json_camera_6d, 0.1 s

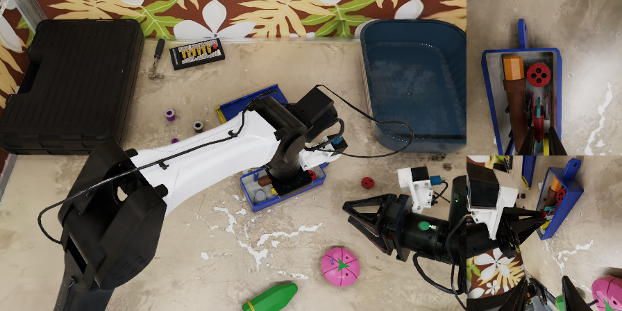R 204 101 601, -72 -15 68, 45 64 62, 36. L 108 49 705, 21 37 90, 36 83 -43, 15. Camera 703, -4 -47 -88
{"right": {"position": [0.204, 0.101, 0.601], "rotation": [0.530, -0.754, 0.387, 0.455, 0.638, 0.622], "gripper": 0.036}, "left": {"position": [0.108, 0.049, 0.705], "rotation": [0.909, -0.416, -0.043, 0.359, 0.829, -0.429], "gripper": 0.015}}

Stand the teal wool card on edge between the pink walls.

{"right": {"position": [0.204, 0.101, 0.601], "rotation": [0.530, -0.754, 0.388, 0.455, 0.639, 0.620], "gripper": 0.035}, "left": {"position": [0.107, 0.049, 0.709], "rotation": [0.905, -0.424, -0.042, 0.367, 0.826, -0.428], "gripper": 0.007}}
